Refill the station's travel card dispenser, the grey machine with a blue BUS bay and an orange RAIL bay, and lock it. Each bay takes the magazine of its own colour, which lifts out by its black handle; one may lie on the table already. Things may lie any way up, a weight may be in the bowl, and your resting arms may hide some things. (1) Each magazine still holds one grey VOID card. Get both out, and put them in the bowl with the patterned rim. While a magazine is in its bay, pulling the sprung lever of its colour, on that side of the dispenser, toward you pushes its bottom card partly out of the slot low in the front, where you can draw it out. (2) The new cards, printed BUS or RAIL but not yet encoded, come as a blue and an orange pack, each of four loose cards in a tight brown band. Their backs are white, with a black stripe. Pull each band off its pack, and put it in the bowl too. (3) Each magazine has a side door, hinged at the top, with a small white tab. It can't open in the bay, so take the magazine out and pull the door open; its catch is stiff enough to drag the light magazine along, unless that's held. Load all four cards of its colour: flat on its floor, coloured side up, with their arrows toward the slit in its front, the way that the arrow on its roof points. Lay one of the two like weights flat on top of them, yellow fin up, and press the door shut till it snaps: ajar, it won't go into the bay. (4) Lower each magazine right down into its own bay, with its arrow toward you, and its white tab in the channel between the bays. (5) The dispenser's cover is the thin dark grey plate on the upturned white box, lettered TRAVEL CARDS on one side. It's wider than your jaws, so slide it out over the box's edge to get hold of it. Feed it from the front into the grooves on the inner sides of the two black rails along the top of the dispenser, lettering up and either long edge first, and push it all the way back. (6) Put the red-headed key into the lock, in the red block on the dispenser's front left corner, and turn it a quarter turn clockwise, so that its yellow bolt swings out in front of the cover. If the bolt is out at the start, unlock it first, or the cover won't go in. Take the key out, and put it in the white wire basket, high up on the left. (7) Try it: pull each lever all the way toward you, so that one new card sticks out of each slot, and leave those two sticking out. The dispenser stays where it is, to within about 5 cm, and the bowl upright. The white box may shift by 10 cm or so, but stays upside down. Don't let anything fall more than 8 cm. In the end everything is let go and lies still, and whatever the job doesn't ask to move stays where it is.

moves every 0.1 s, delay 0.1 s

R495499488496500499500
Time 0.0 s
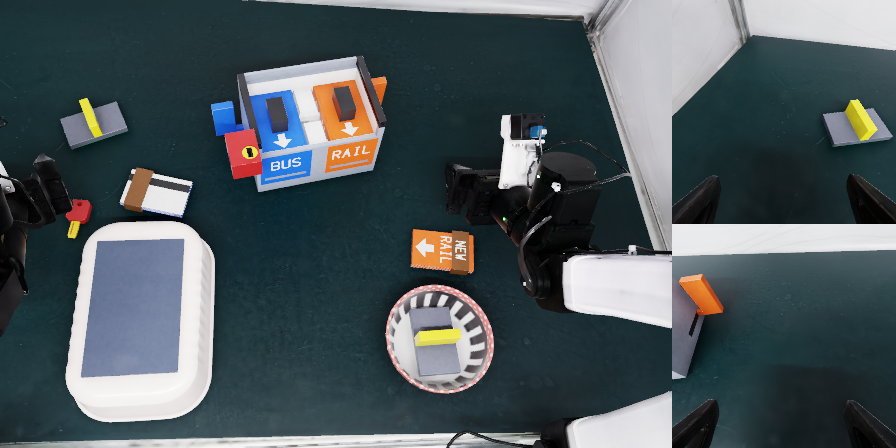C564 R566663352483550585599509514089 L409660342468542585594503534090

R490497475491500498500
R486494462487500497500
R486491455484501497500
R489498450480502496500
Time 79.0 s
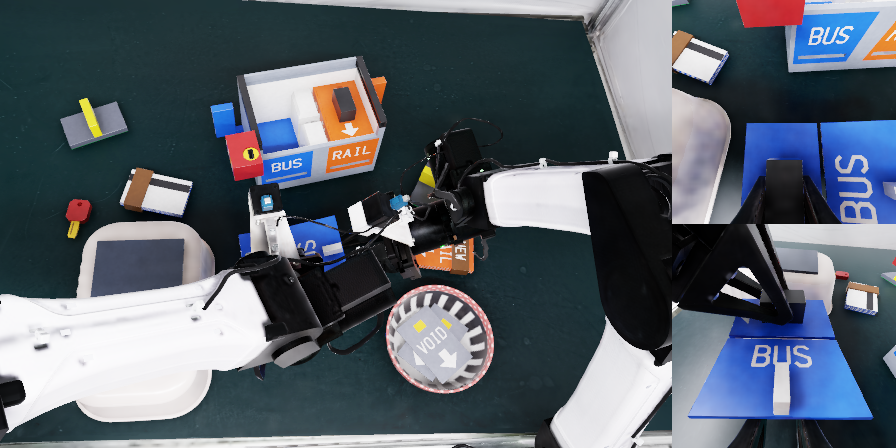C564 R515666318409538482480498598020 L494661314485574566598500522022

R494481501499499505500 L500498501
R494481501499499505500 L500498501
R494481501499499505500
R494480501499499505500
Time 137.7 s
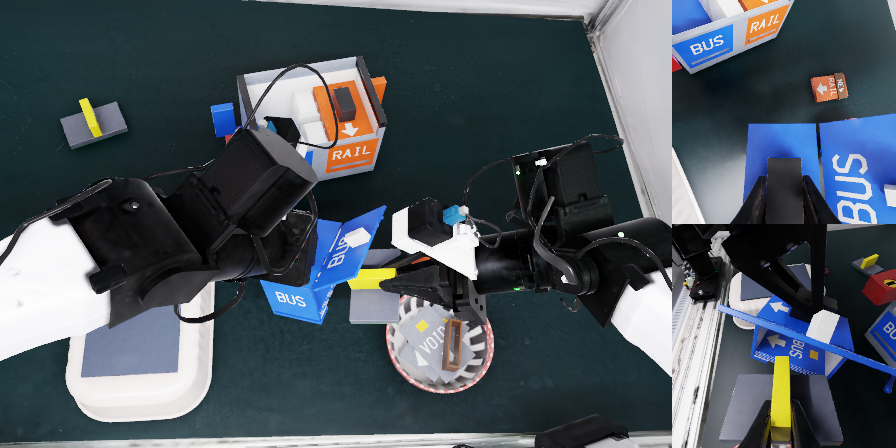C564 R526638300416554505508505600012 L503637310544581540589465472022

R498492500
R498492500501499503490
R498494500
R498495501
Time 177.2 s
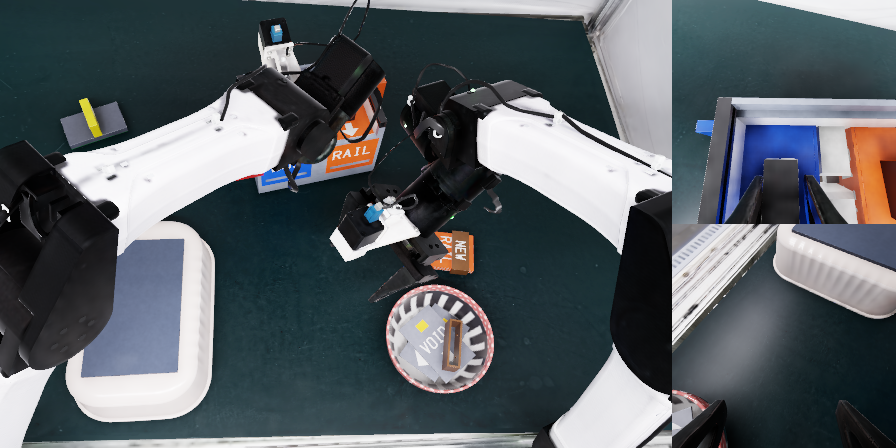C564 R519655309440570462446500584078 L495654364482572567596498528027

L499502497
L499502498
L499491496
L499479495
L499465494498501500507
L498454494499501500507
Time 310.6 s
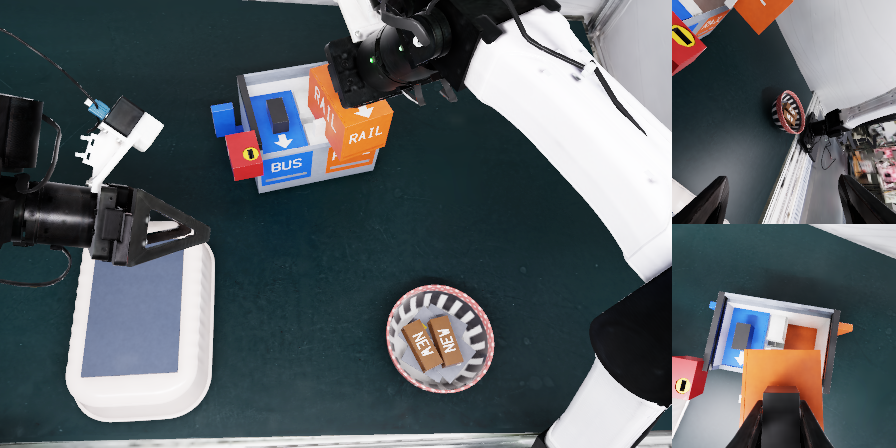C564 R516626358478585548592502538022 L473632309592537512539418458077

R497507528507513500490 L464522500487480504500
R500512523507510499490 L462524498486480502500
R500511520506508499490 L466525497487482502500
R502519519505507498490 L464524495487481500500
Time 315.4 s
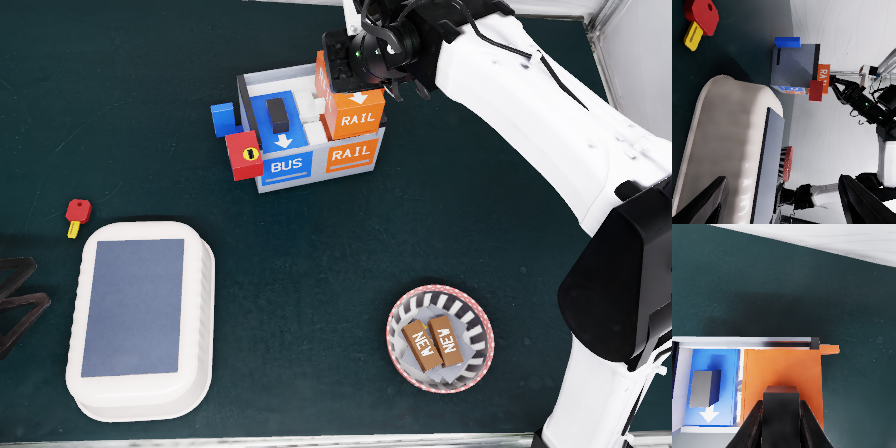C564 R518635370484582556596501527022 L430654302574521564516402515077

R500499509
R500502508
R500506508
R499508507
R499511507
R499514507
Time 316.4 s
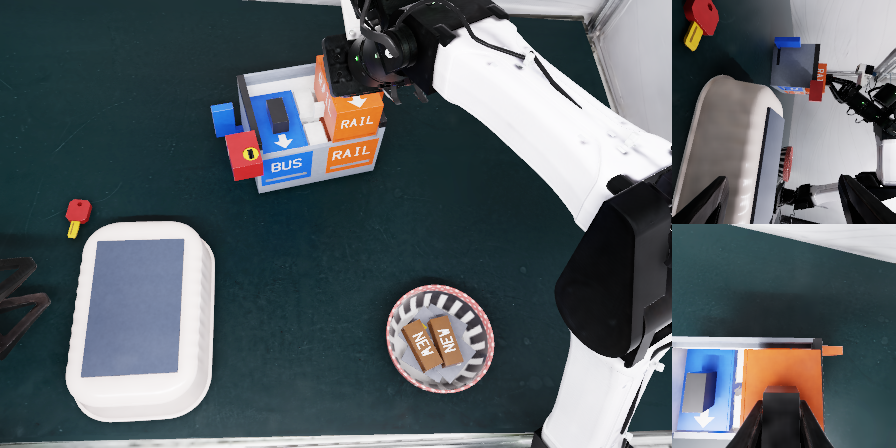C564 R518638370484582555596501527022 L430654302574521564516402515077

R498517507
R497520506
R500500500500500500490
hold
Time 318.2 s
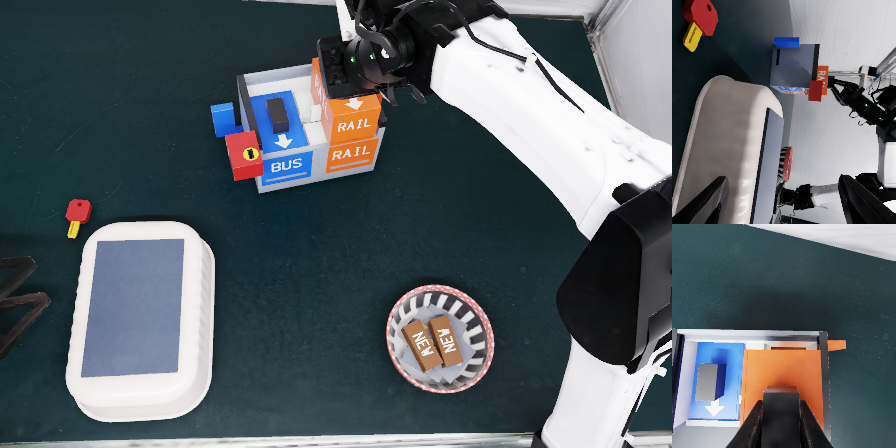C564 R516636367484582554596500527022 L430654302574521564515402514077

R498495503
R499498502
R500502501
R500502501
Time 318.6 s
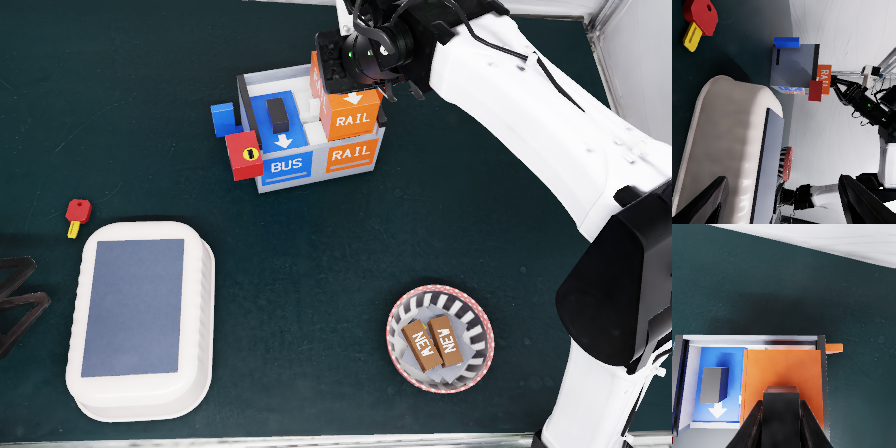C564 R516634368485581556596500526022 L430654302574521564515402514077

R500502501
R500502501
R499502501
R499502501
R500502501
hold
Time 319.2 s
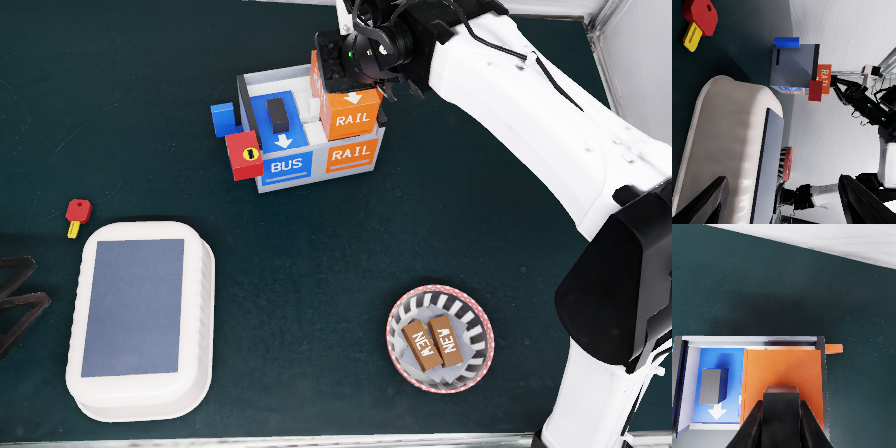C564 R516634368485581556596500526022 L430654302574521564515402514077

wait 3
R502500502
R504501505
R505501507
R504501506
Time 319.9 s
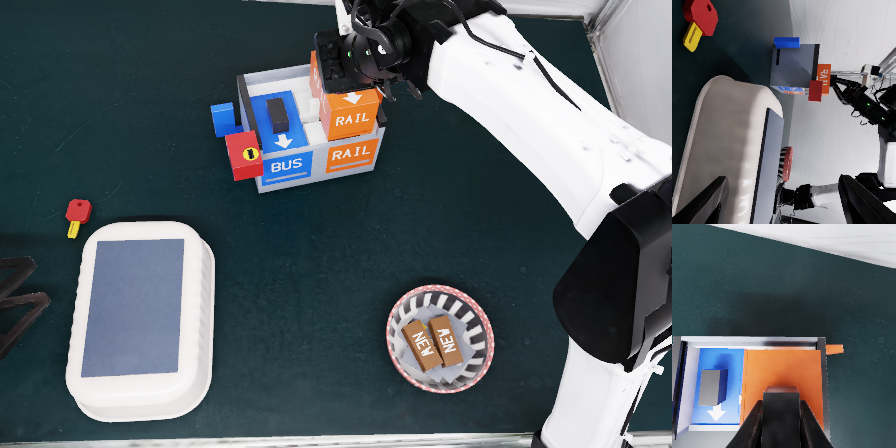C564 R516634368485581556596500526022 L430654302574521564515402514077

R505501507
R506501507
R505501507
R505502507
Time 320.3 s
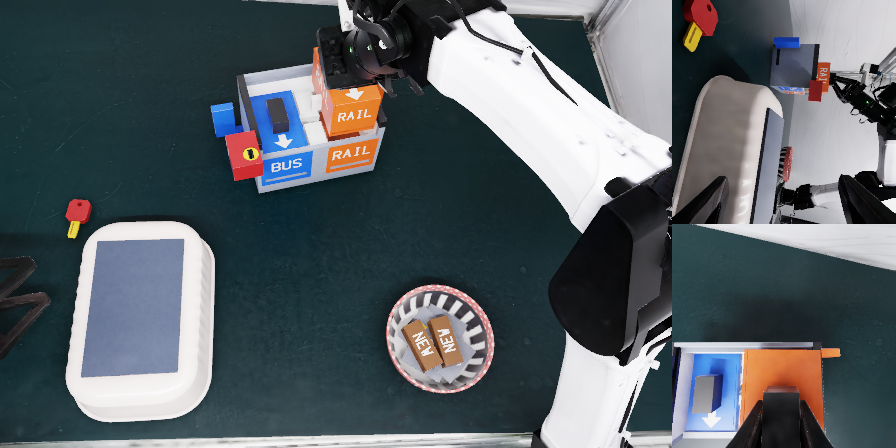C564 R517635371486581556597499526022 L430654302574521564515402514077

R504502507
R504501508
R504500507
R504500507
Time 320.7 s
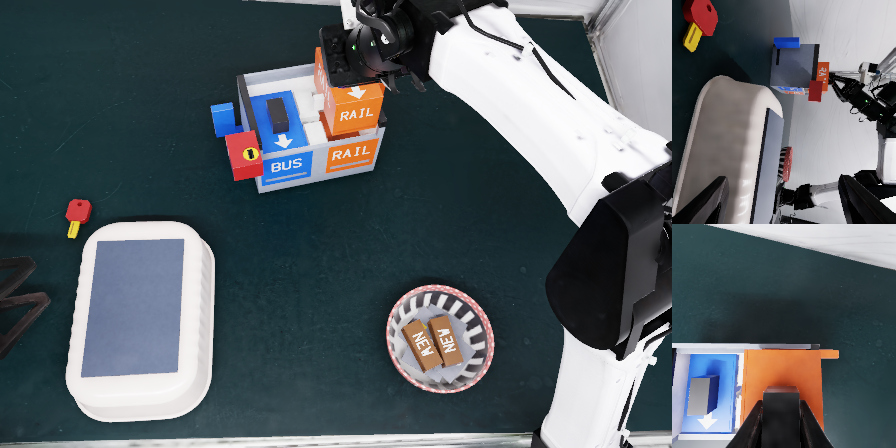C564 R517635371485582555596500527022 L430654302574521564515402514077

R503503506
R503505506
R503509506
R503509506
R503512506
R503513506
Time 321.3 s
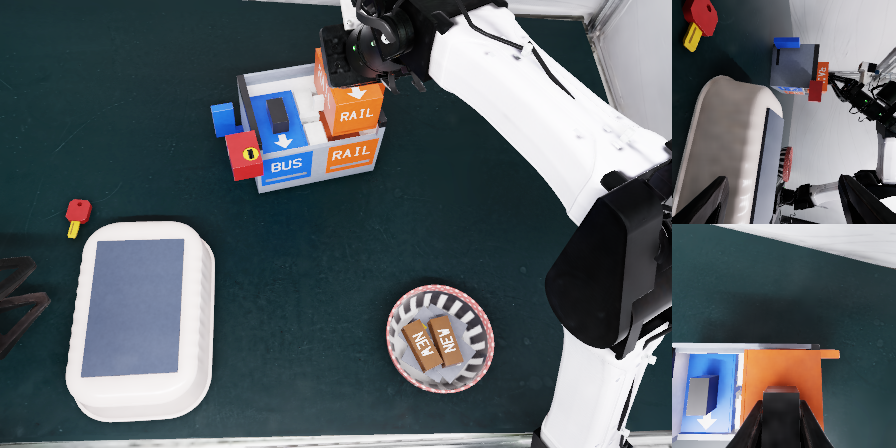C564 R517636371485582555596500527022 L430654302574521564515402514077

R503515506
R503512506
R502511505
R501511505
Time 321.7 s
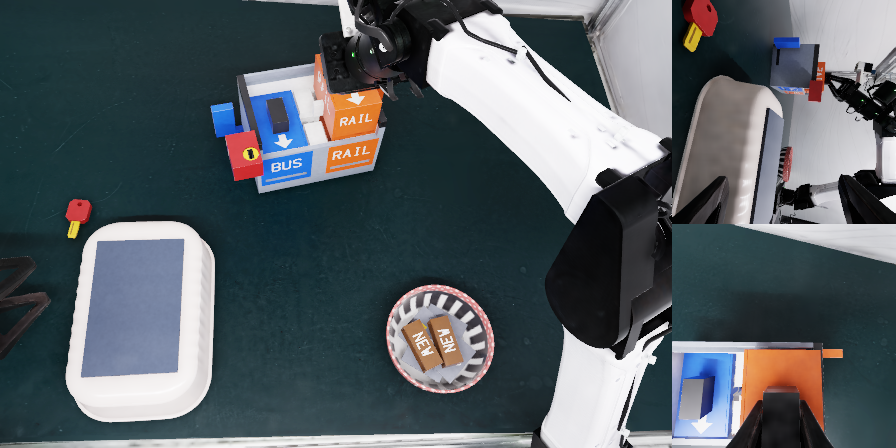C564 R517639371485582555596500527022 L430654302574521564515402514077

R501513504
R501512504
R500511503
R499511501
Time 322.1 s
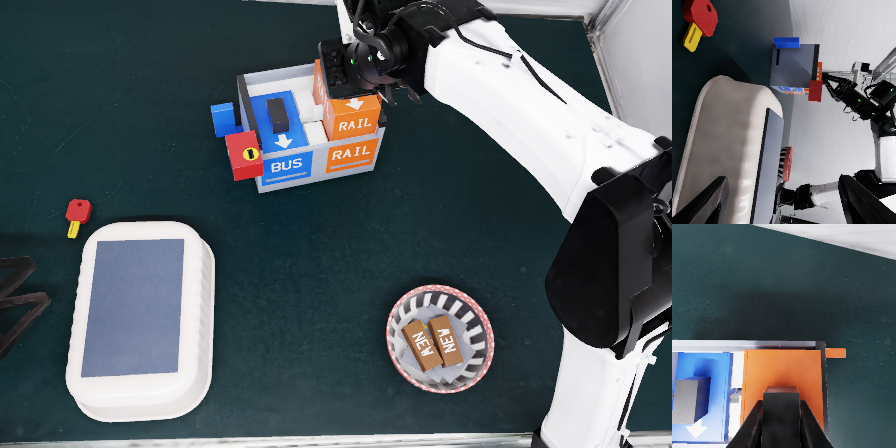C564 R517641371485583554596500527022 L430654302574521564515402514077

R498511500
R499511500
R499512500
R500500500500500500490
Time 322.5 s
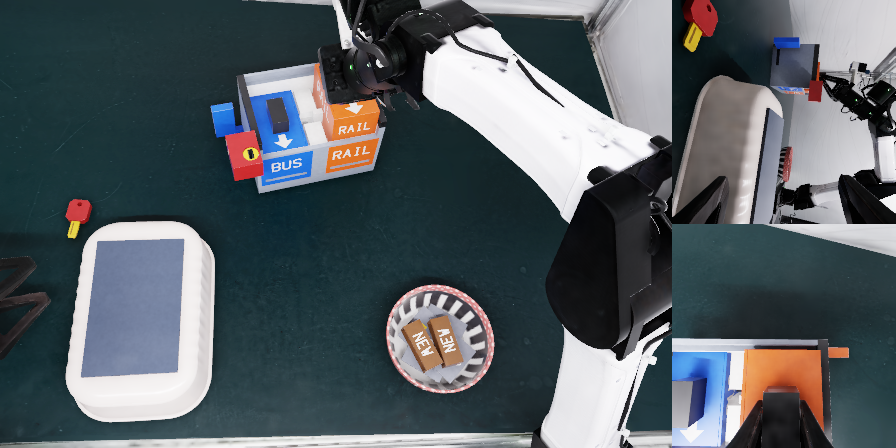C564 R517643371485582555596500527022 L430654302574521564515402514077

R500500500
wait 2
R500492499
R500484499501500501490
R500476498502500501490
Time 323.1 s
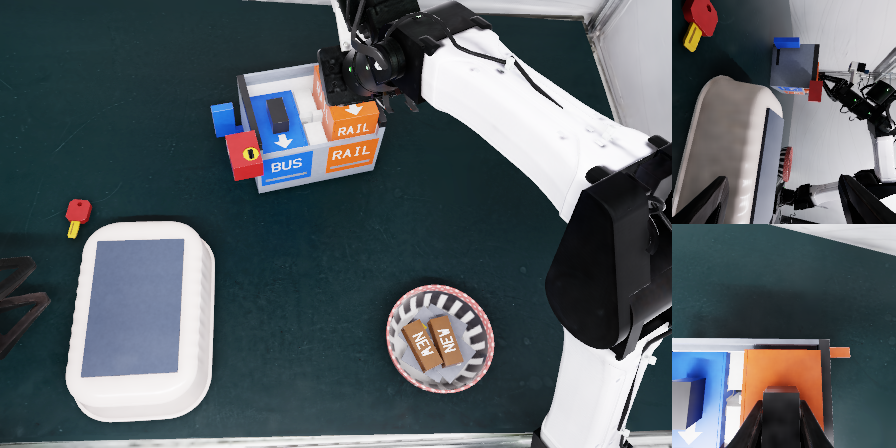C564 R517644371485583554596499527022 L430654302574521564515402514077

R500469498503500501490
R498466493504500502490
R495463488505500502490
R496463488505500502490
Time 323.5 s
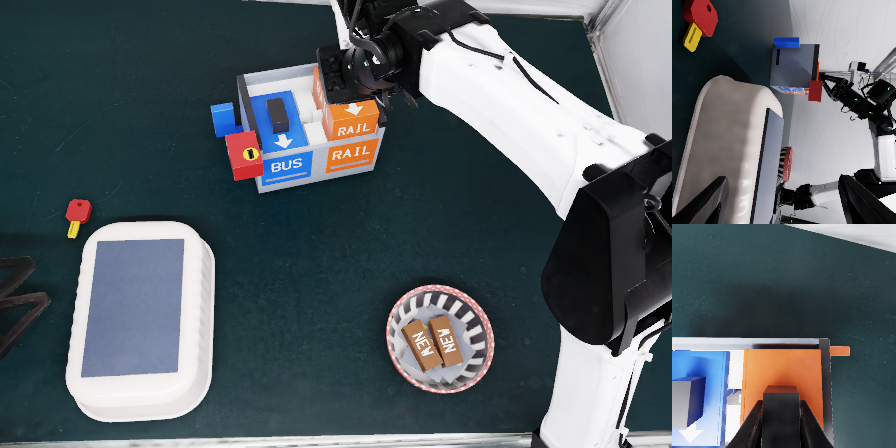C564 R517642371486583554596499526022 L430654302574521564515402514077

R497468489504500502490
R497474490503499503490
R499479491502499502490
R500481492502499502490
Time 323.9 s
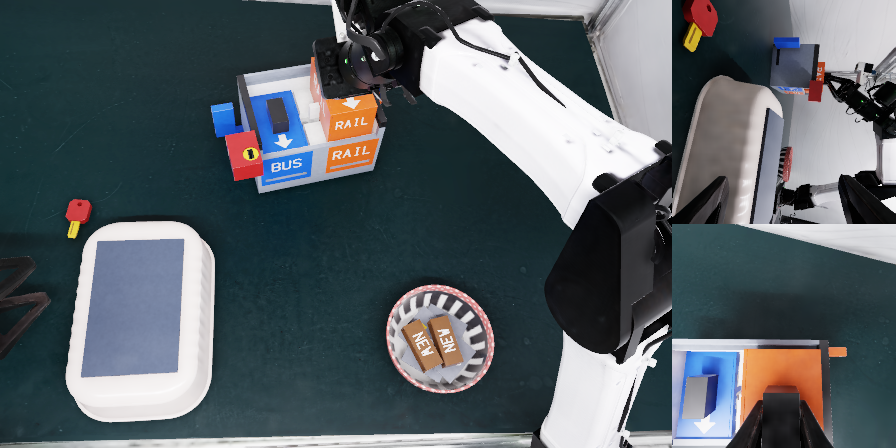C564 R516639370486582556596498526022 L430654302574521564515402514077

R500481492502499502490
R501483492
R500488494
R499497498
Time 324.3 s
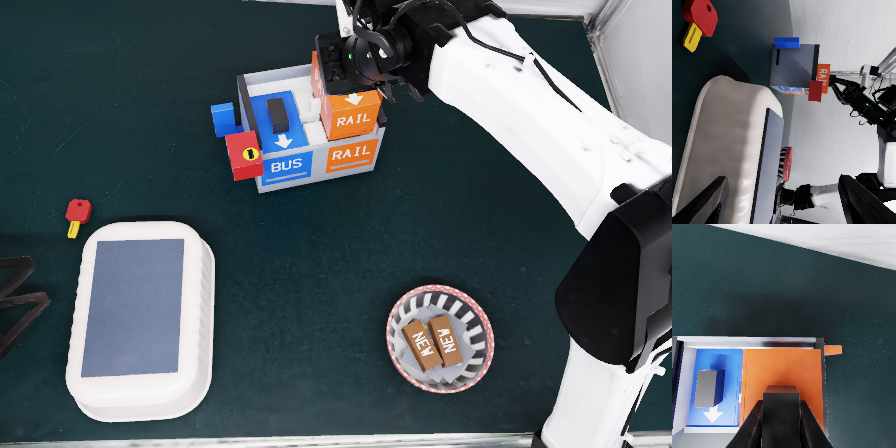C564 R516633368484580558596499527022 L430654302574521564515402514077

R499506501
R499509502
R499508502
R500508502
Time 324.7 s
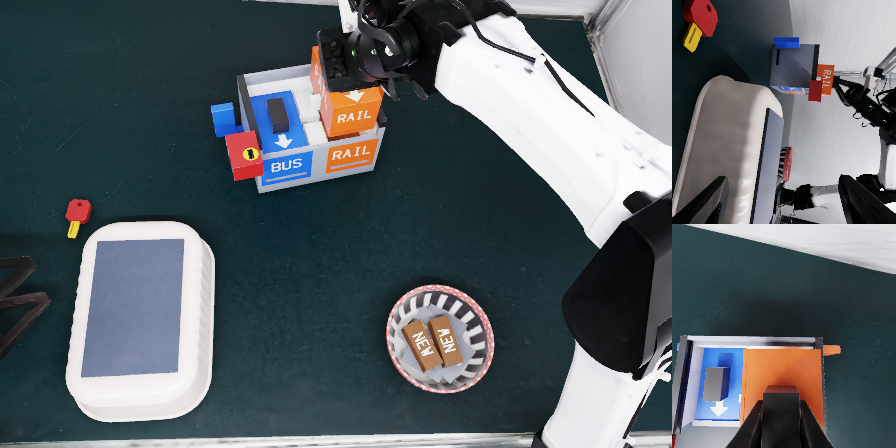C564 R516632367484580558596500527022 L430654302574521564515402514077

R500508502
R500508502
R500507502
R500507502
R500506502
R500505502
R500503502
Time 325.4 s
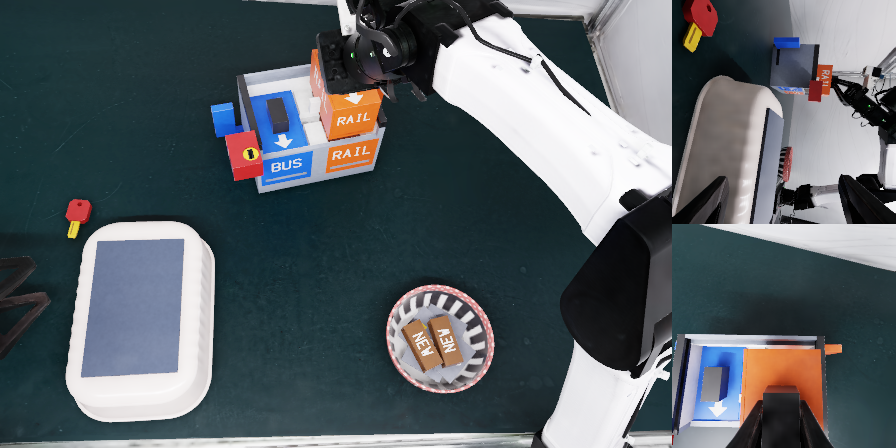C564 R516634367484581557596500527022 L430654302574521564515402514077

hold
R500498501
hold
hold
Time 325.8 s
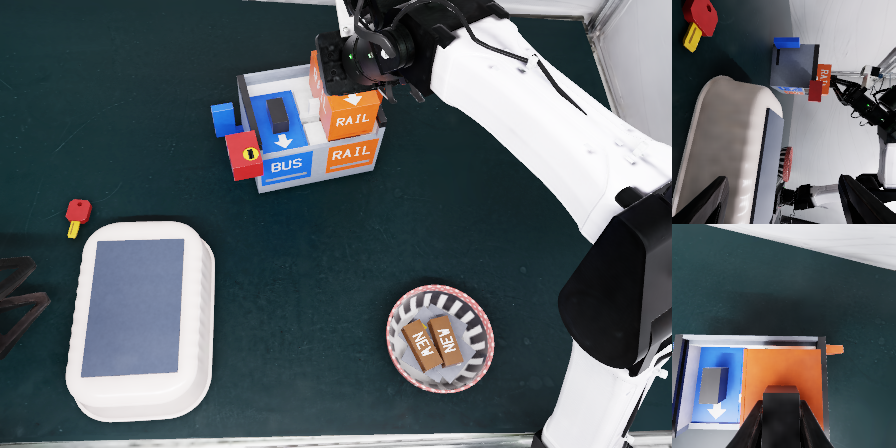C564 R516634368484581557596500527022 L430654302574521564515402514077

hold
R502500503
R504500505
R505501507
R505500507
R505499508
R504498509
R503497509
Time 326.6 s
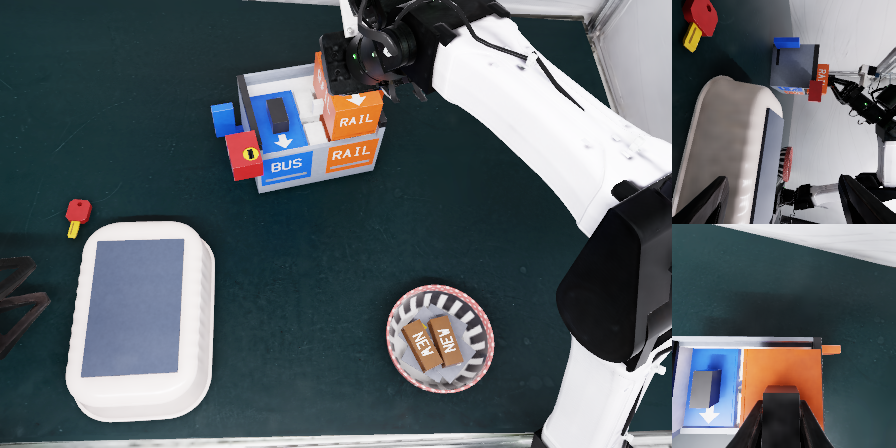C564 R517636369485582556596500527022 L430654302574521564515402514077

R501495508
R500492507
R500494506
R500496506
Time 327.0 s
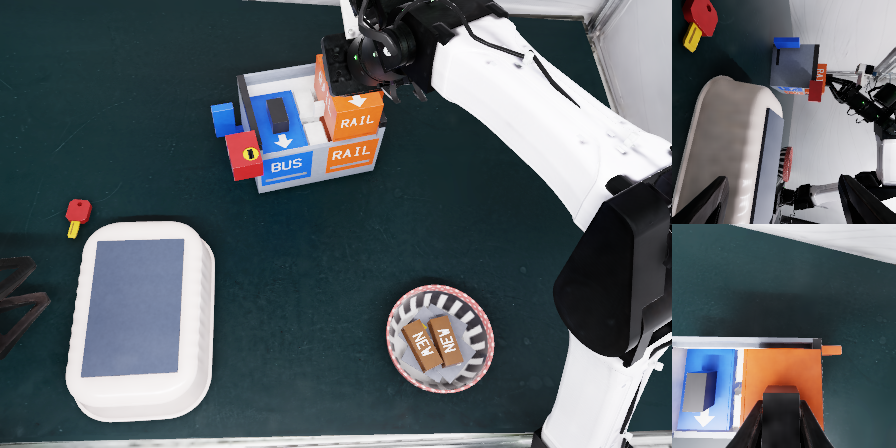C564 R518637370484582555596500527022 L430654302574521564515402514077

R500499505
R501503504
R501506503
R501507503
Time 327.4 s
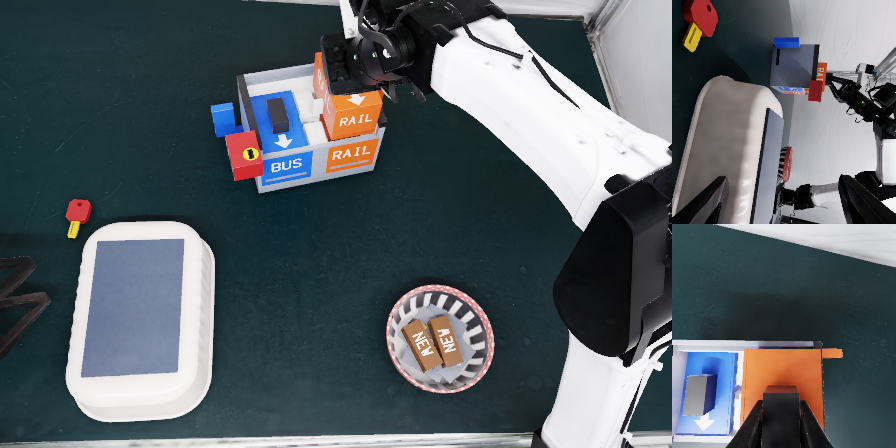C564 R517638370484581556596500527022 L430654302574521564515402514077

R501507503
R501508502
R500508502
R500505502
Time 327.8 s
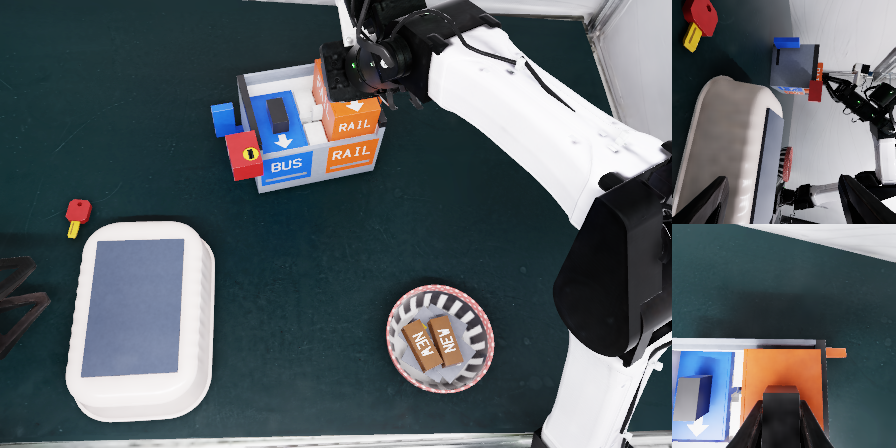C564 R517642370484581556596500527022 L430654302574521564515402514077

R500504502
R499505502
R499507501
R499506501
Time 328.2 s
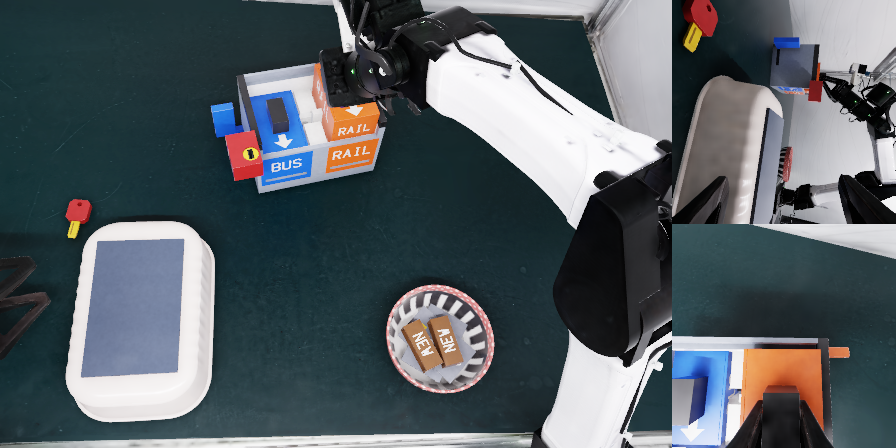C564 R517643370484581556596500527022 L430654302574521564515402514077

R499507501
R499507501
R499508501
R499507501
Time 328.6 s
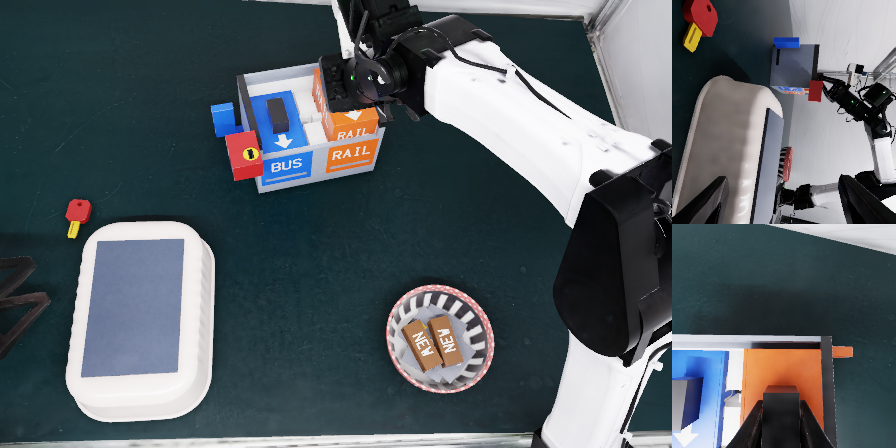C564 R517646370484581556596500527022 L430654302574521564515402514077

R500508501
R500509501
R500510501
R499508501
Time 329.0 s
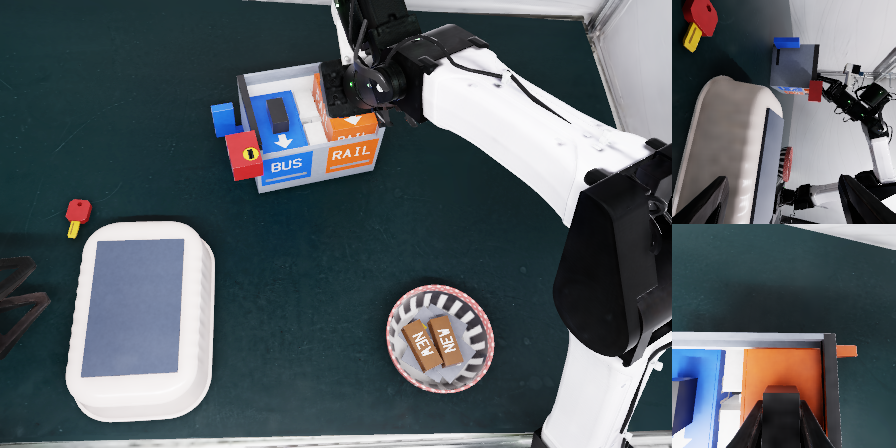C564 R517648370484581557596500527022 L430654302574521564515402514077

R500509501
R499509501
R499510501
R500509501
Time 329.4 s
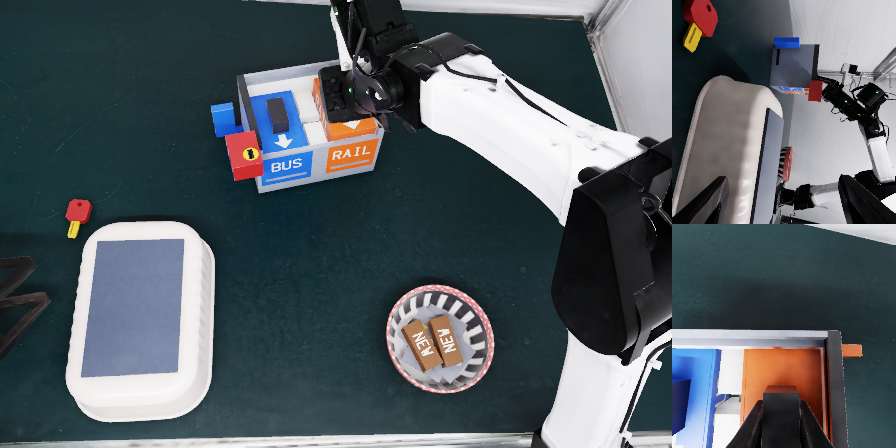C564 R517651370484581557596501527022 L430654302574521564515402514077

R500509501
R499509501
R499510501
R499510501
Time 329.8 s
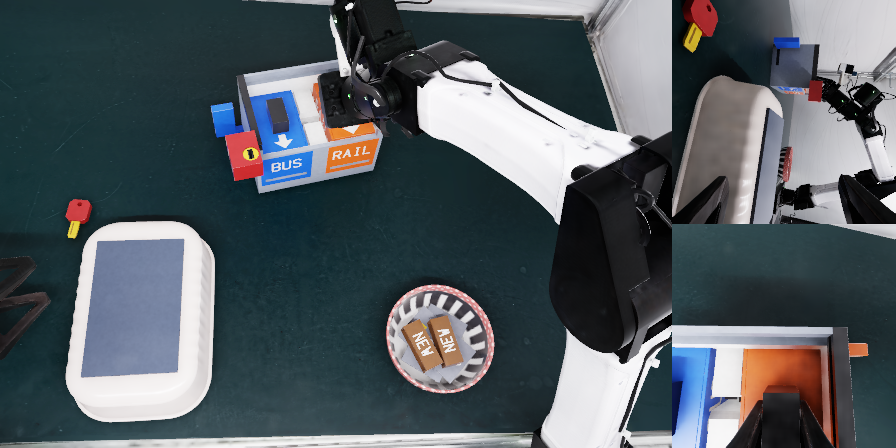C564 R517653370484581557596501527022 L430654302574521564515402514077

R499507500
R499504500
R499504500
R500504500
R499504500
R500504500
R499504500
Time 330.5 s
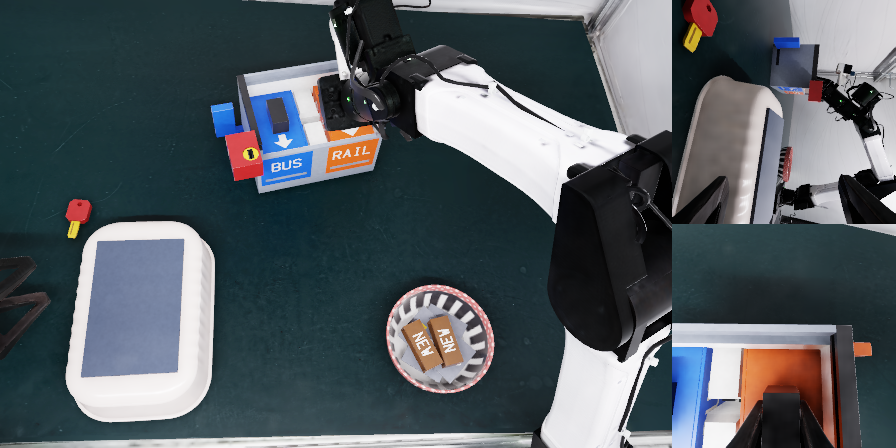C564 R517654370484581557596500527022 L430654302574521564515402514077

R500504500
R500504500
R500504500
R500504500500500500514
R500504500500500500505
R500503500
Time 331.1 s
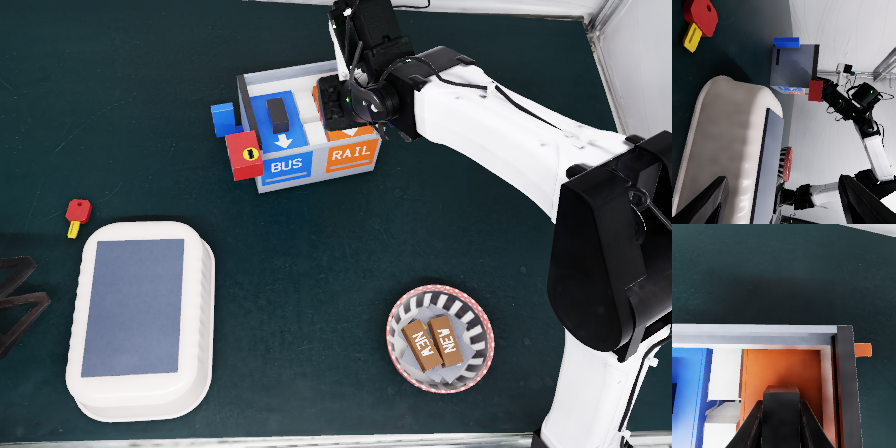C564 R516653371482579559596501527031 L430654302574521564515402514077

R504506496497500498500
R504507495496500498500
R503507495496500498500
R503507494496500498500
R503495493496500498500 L488504498499495500500
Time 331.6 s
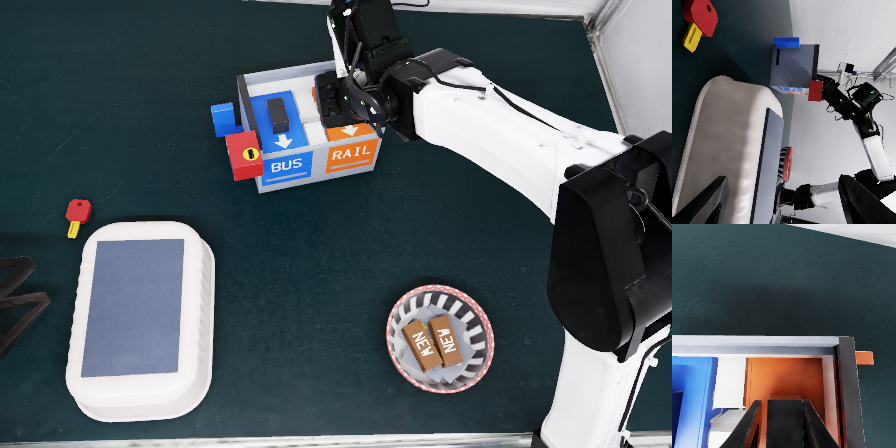C564 R516654371483579559596501527027 L430654302574521564515402514077

R503482493497500498500 L477507496499490500500
R501466493498500499540 L467510494499485500500
R499452495501500500540 L466511492499485501500
R492453484501502501535 L467512490499486501500
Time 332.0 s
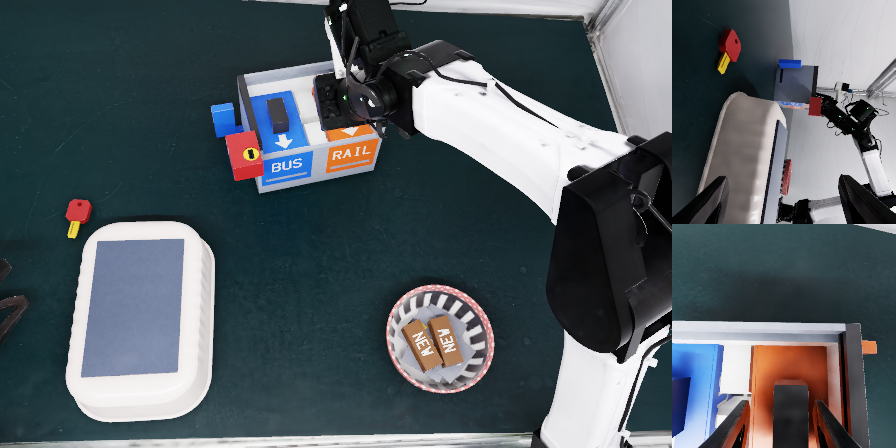C564 R514650369482582555596501529066 L420656301563520575512402516077

R486458472499504503514 L467513490499486501500
R478463464499504505508 L472512490499488501460
R470465462499504506500 L477510491498490502460
R469468461499505507500 L488506494498495501461
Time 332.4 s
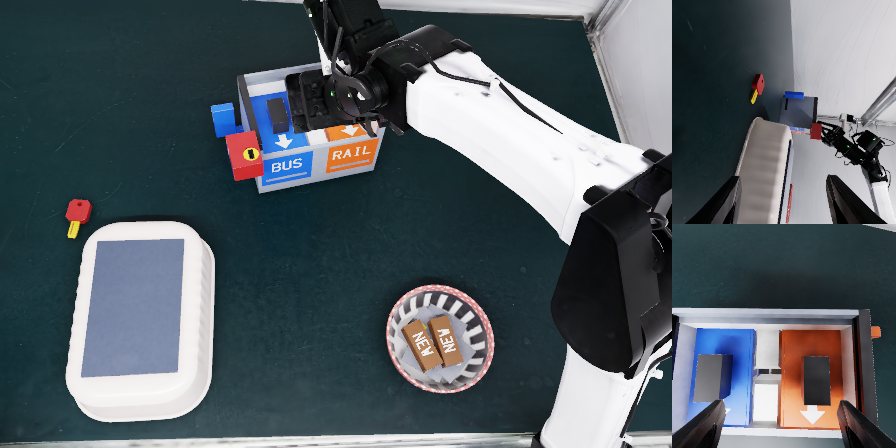C564 R509645360482584552596503528080 L409659299549520585510402517038

R469471460499506507500 L496504496498499500482
R471474461499507508500 L502503497498501500490
R473475463499507508500 L503503497497501499500
R476477464499507508500 L503502497497501499500
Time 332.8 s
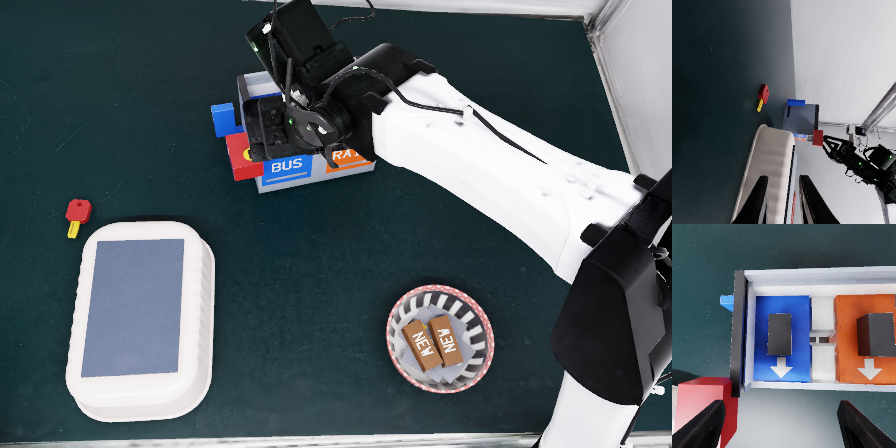C564 R498643347480585548596508526080 L407660299547520586511402517021

R476481464499508507500 L503502497497501499500
R476484463498508506500 L503501497497500499500
R475487462498507506500 L503501498
R472490459497508506500 L502500499
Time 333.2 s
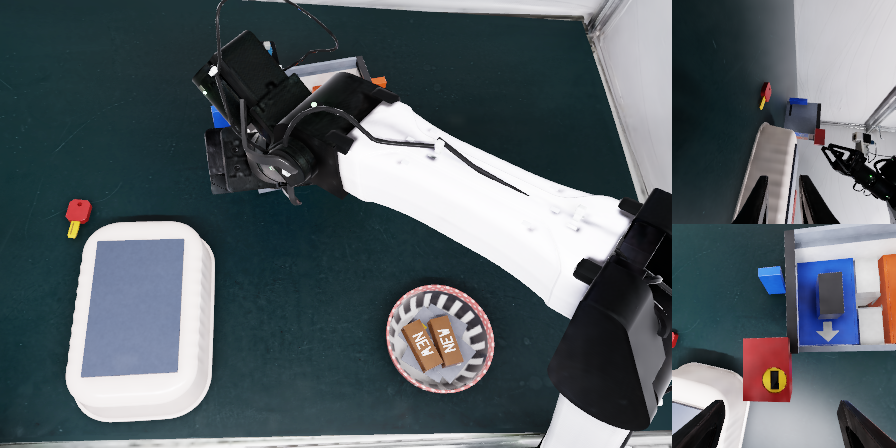C564 R489643334478587545597513523080 L408660298548522585511402519021

R467494456496509507500 L502500499
R464499453495509506500
R462505454495509506500
R468510462495509504500
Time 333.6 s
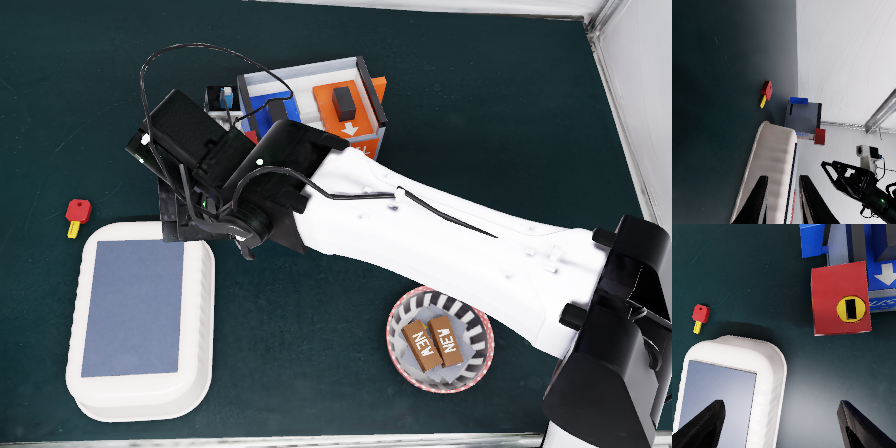C564 R477644318474588541596519519080 L408660298548522585510403520021

R474512468495509503500
R475510472496509502500
R473509472496509503500
R475507475497508503500
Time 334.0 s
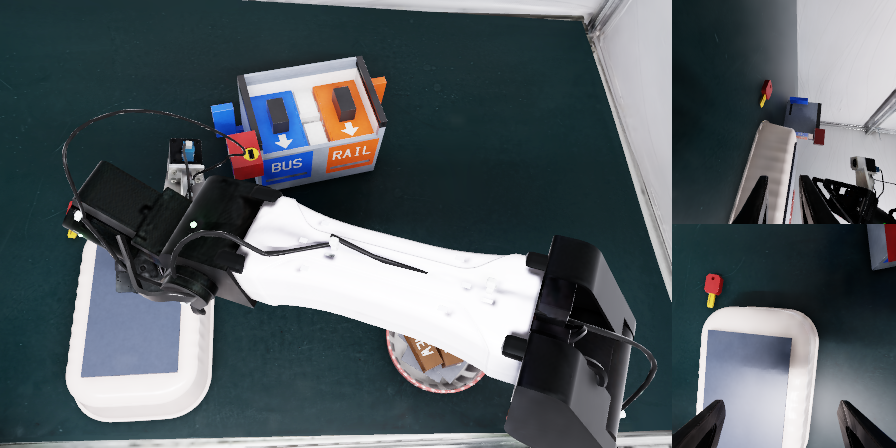C564 R467650306475590536597522513080 L408660298548522585509403520021

R480507478498507502500
R490502489499506501500
R496497497500505500500
R500494501501504500500
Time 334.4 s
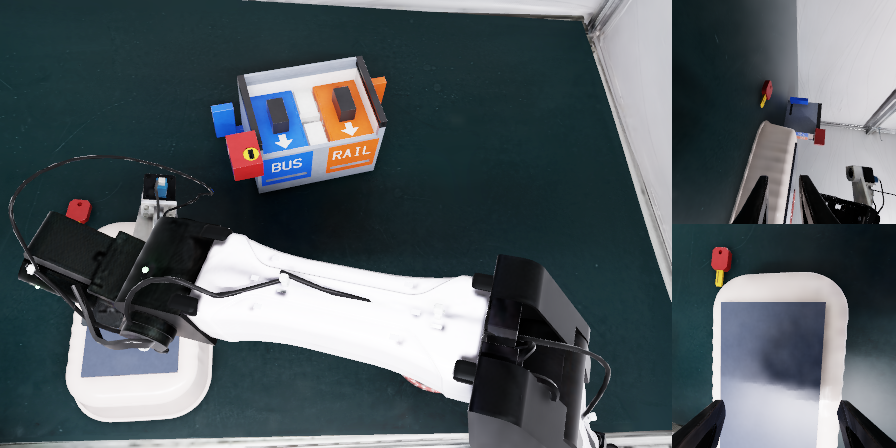C564 R463653300475591534597523509080 L408660298548522585510403520021

R501493502502503500500
R501495502
R501495502
R501495501
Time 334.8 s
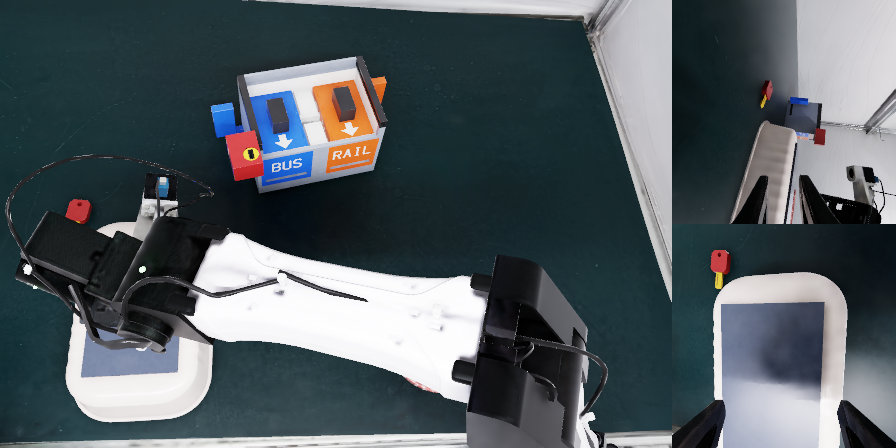C564 R463652300476590535597524507080 L408661298548522585510403520021

R500496501
hold
hold
hold
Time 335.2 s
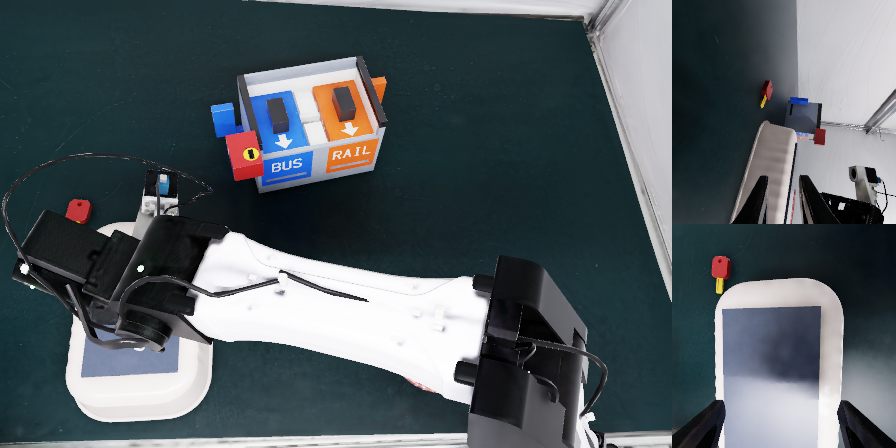C564 R463651301476590536597523506080 L408661298548522585510403520021

hold
R498508499
R497517499
R496525499
R497531499
R498526499
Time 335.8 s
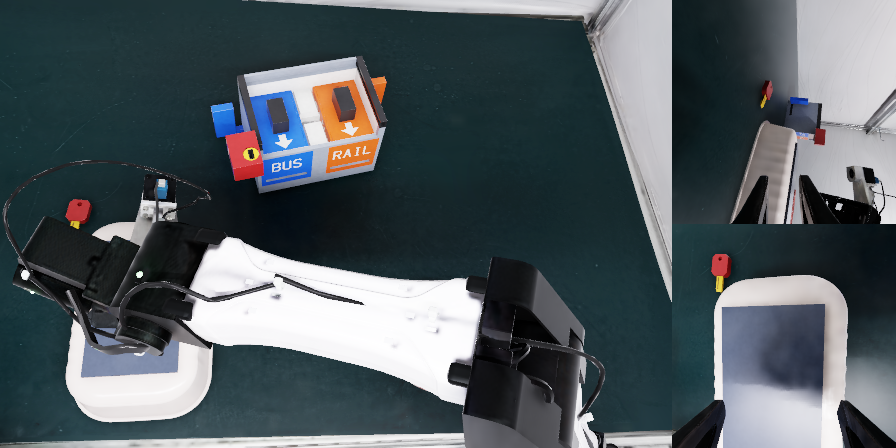C564 R462655300476590536597523506080 L408661298548522585510403520021

R498516500
R498507500
R499505500
R493506499
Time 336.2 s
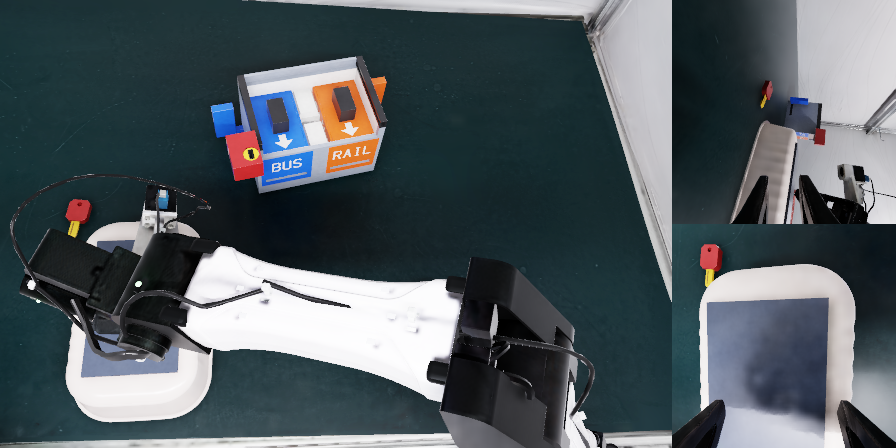C564 R462658300476590536597523506080 L408661298548522585510403520021

R486504499
R479502499
R477499500
R475499499
